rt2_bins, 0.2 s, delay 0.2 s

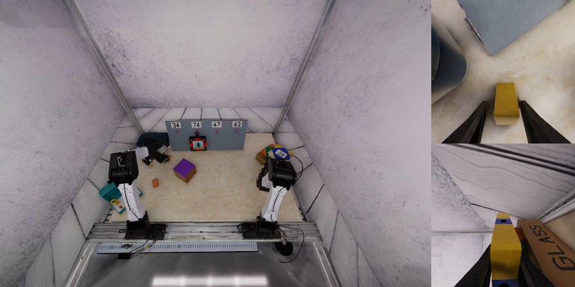R 383 -499 111, 62 -79 -4, -3 3 -100, 31. L 482 311 18, 42 -30 -86, -57 -82 0, 50. Camera -142 -67 893, 66 0 -75, 0 -100 0

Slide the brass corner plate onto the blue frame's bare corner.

0 128 128 128 128 128 128 255 129 128 128 128 128 129 151
